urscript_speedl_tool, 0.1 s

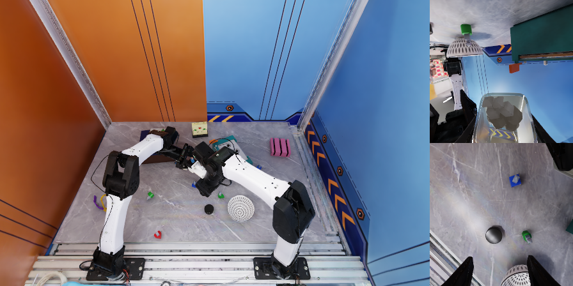R -29 735 394, -21 97 12, 62 4 79, 59. L -72 744 525, 93 26 -27, 30 -9 95, 45. Camera 879, 0 76 65, 100 0 0

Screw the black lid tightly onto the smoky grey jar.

speedl(in_tool([-0.028, -0.057, 0.115, -0.05, -0.33, -0.13]), a=5) # right
rq_move(88) # right
speedl(in_tool([0.000, 0.000, 0.000, 0.00, 0.00, 0.00]), a=5) # left
rq_move(160) # left
